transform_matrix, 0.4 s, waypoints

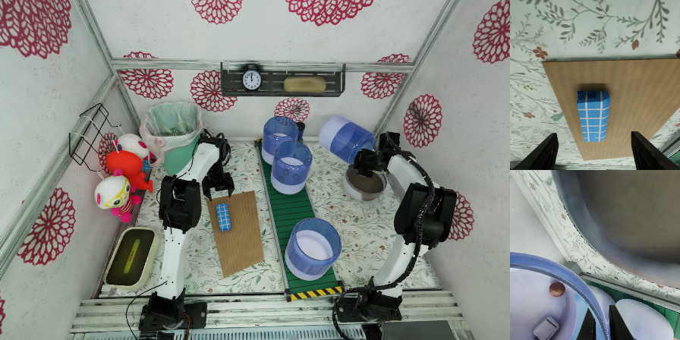R 501 -362 142, 58 25 -77, -81 24 -53, 11. L 396 179 83, -20 -5 -98, 19 -98 1, 69. Camera -113 80 888, 62 -4 -78, -4 -100 2
right matrix: -0.052 -0.813 0.580 0.501 -0.937 0.241 0.254 -0.362 -0.346 -0.531 -0.774 0.142; gripper: 0.011
left matrix: 0.961 0.189 -0.204 0.396 0.183 -0.982 -0.048 0.179 -0.210 0.009 -0.978 0.083; gripper: 0.069

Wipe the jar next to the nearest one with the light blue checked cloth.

right matrix: 0.128 -0.630 0.766 0.507 -0.835 0.348 0.426 -0.349 -0.535 -0.694 -0.481 0.155; gripper: 0.000
left matrix: 0.960 0.190 -0.206 0.396 0.185 -0.982 -0.044 0.179 -0.211 0.004 -0.977 0.083
